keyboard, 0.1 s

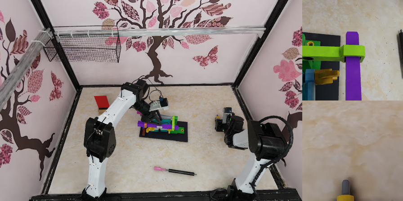R 423 872 567, 3 49 87, 100 -1 -3, 51. L 38 710 455, 69 68 -23, -12 -20 -97, 25. Camera 894, 0 77 64, 100 0 0

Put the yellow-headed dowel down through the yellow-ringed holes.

-
